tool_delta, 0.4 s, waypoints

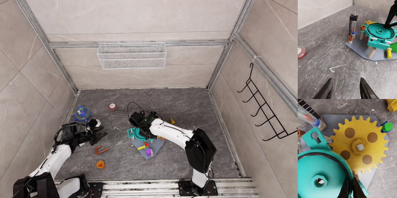R 2 788 383, 10 93 34, 96 0 -27, 8. L -276 760 382, 72 43 54, 60 0 -80, 41. Camera 896, -1 77 64, 100 1 0

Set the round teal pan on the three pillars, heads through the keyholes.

R498501500500499500492 L500500500500500500499
